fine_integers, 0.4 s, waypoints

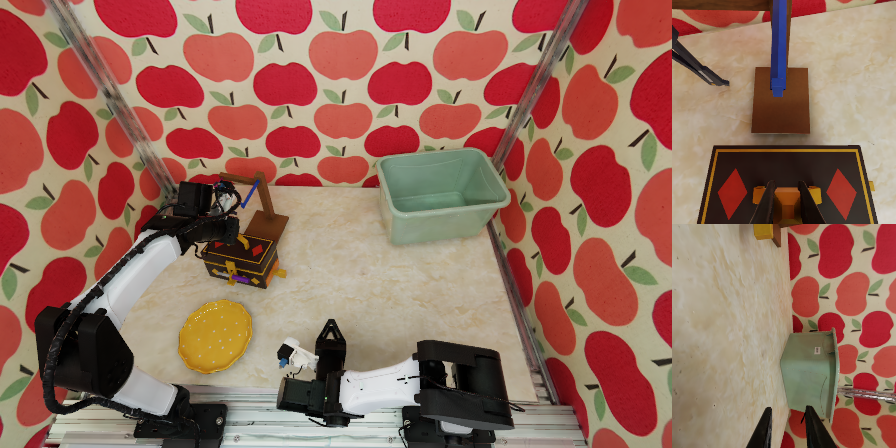R 185 -39 120, 97 -1 -25, 25 -8 96, 25. L 425 224 199, 61 -17 -78, -24 -97 2, 16. Camera -87 -64 885, 61 2 -79, 1 -100 -1
18547,-3858,12017,14641,13409,11279,2488,42469,22418,19923,28524,-3402,10031,1580

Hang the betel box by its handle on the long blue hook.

18547,-3857,12021,14643,13409,11281,2512,44836,22070,23229,27893,-3482,11536,0
